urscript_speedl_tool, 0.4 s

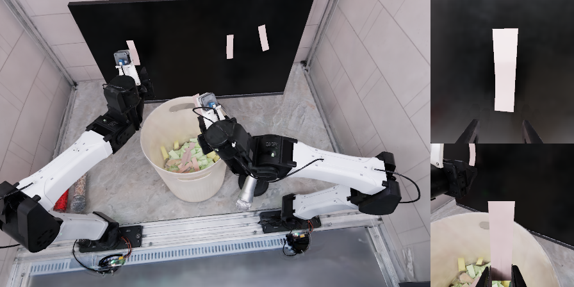R -39 529 387, -46 30 84, 87 -4 49, 17. L -245 523 560, -11 9 99, 99 -1 11, 40. Camera 881, -2 86 51, 100 2 0

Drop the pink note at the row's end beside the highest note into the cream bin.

speedl(in_tool([-0.002, -0.031, -0.005, 0.03, -0.01, 0.02]), a=5) # right
rq_move(248) # right
speedl(in_tool([0.003, 0.000, 0.016, 0.01, 0.00, -0.01]), a=5) # left
rq_move(142) # left
